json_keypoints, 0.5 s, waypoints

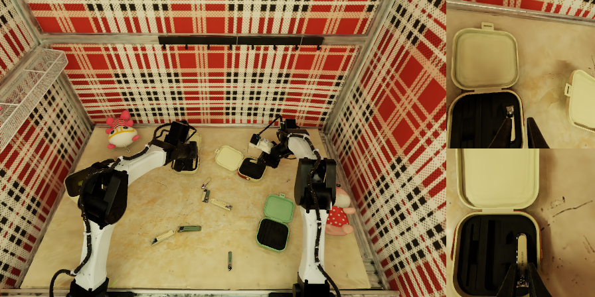R 521 -223 40, 21 53 -82, 91 -41 -3, 11. L 538 62 86, 61 -27 -74, -12 -96 25, 15. Camera -121 -60 883, 64 0 -76, 0 -100 1
{"right": {"points": [495.3, -287.2, 138.4, 506.5, -216.8, 40.6, 535.0, -229.7, 39.6]}, "left": {"points": [464.3, 94.7, 175.3, 535.7, 45.6, 90.3, 539.7, 79.2, 81.5]}}

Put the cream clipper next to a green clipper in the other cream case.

{"right": {"points": [495.7, -286.8, 139.4, 513.2, -219.1, 41.4, 531.5, -227.3, 41.1]}, "left": {"points": [464.5, 95.0, 174.7, 535.5, 46.2, 89.5, 539.6, 78.9, 81.0]}}
